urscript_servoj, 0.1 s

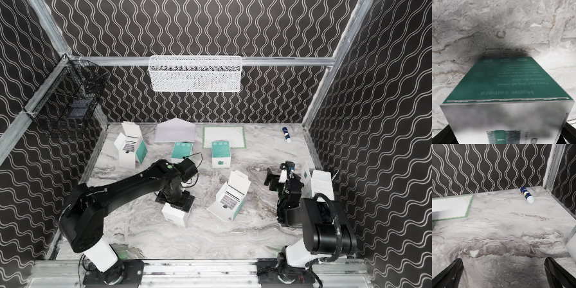R joints -5 88 14 58 -1 4, 368 -335 96, 96 -7 -28, -9 -99 -7, 92. L joints -45 97 72 -65 0 -24, 218 97 90, -1 1 -100, -33 -94 0, 88. Camera -123 -47 895, 63 -1 -78, -1 -100 1
servoj([-0.0870, 1.5342, 0.2412, 1.0169, -0.0173, 0.0707]) # right
rq_move(0) # right
servoj([-0.7768, 1.6996, 1.2571, -1.1270, 0.0056, -0.4221]) # left
rq_move(12) # left

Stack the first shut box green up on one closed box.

servoj([-0.7728, 1.6722, 1.2877, -1.1674, 0.0121, -0.4180]) # left
rq_move(41) # left
